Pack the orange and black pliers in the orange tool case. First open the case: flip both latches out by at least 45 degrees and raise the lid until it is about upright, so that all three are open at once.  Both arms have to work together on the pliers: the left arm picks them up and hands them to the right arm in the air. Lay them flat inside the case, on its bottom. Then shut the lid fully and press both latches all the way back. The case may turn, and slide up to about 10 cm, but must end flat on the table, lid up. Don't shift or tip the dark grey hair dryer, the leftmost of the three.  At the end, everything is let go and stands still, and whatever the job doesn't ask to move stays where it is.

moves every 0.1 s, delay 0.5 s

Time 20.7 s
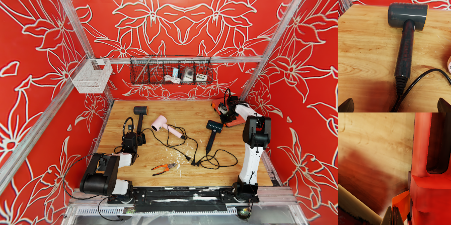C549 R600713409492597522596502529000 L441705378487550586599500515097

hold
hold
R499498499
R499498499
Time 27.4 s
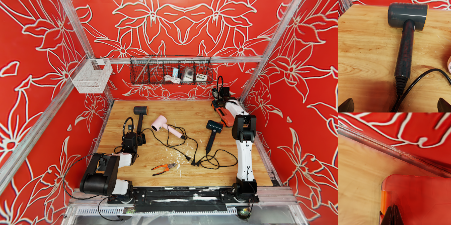C549 R594704454500574567592474529000 L441705378487550586599500515097

R495500500
R493500500
R492500500
R494500500
R497500500
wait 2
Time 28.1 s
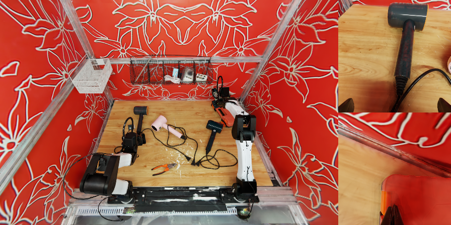C549 R594704454500574567592474529000 L441705378487550586599500515097

hold
R501503500
R500505500
R500508500
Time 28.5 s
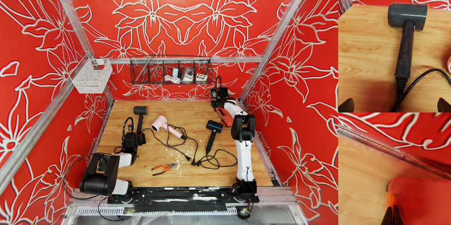C549 R592704454500574567592474529000 L441705378487550586599500515097

R500510500
R500511500
R500510501
R500510501
R500509501
R500510500
R500510500
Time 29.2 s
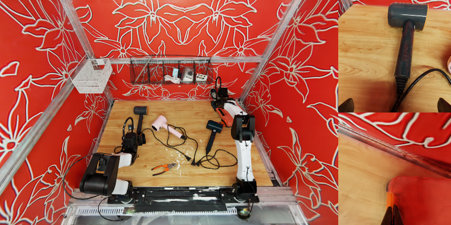C549 R592706454500574567592474529000 L441705378487550586599500515097

R501509500
R501508498
R501508497
R501509497
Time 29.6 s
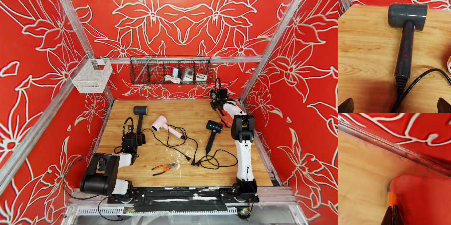C549 R592708454500574567592474529000 L441705378487550586599500515097

R502508497
R502509497
R501508497
R501508497
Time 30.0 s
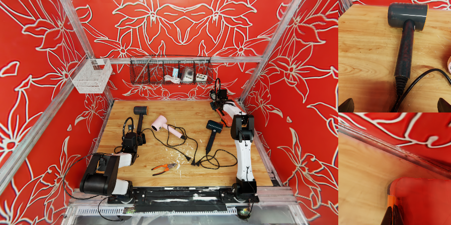C549 R592709454500573569592474528000 L441705378487550586599500515097

R501508497
R501508497
R501508497
R501508497
R501507497
R501507497
R501507497
R501507497
R500507497
R500507497
R500507497
R500506497
R500507497
R498507496
R496508496
R495508495
R494507495
R494506494
R493506494497501501500
R493505494497501503500
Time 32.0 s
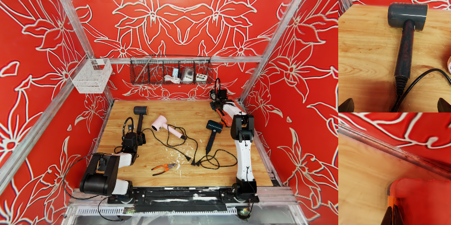C549 R591709455500572569592473528000 L441705378487550586599500515097

R492505493496500504500
R492506493496500505500
R491506492496500506500
R493506493496500505500
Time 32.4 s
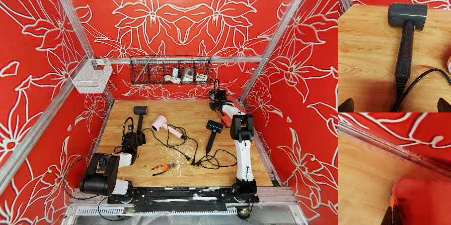C549 R590710454500572569592473529000 L441705378487550586599500515097

R494505493496500504500
R497503494496500502500
R499502495497500501500
R502498497
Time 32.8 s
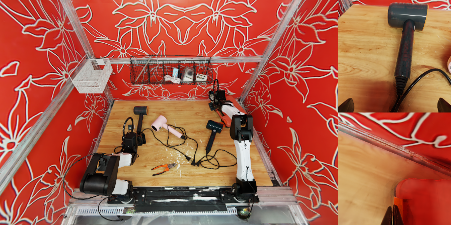C549 R589710454499572569593475528000 L441705378487550586599500515097

R503489500
R503481504504501500500
R503480505504501500500
R503481505504501500500
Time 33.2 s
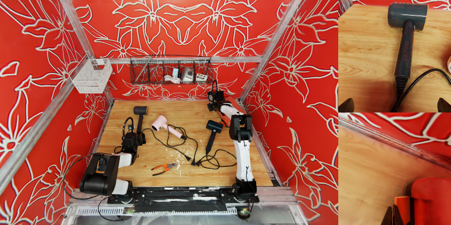C549 R585714453495575566593480530000 L441705378487550586599500515097

R503481505504501500500
R503481505504501500500
R503482505504500500500
R502482505504500500500
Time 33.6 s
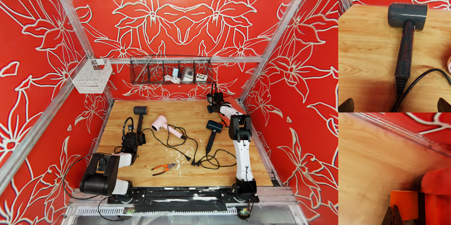C549 R585717451495577563593481531000 L441705378487550586599500515097

R502483505504500500500
R499484507505500500500
R493486507505498501500
R492490506504498501500
R492495505503498501500
R493498504
R494499502
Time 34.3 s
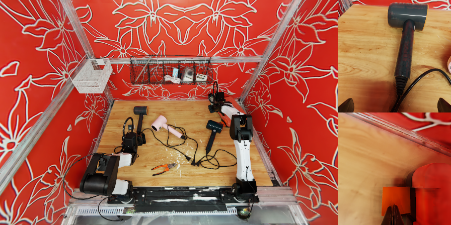C549 R588716450496578563594481529000 L441705378487550586599500515097

R494500501
R496501500
R498502499
R500503499
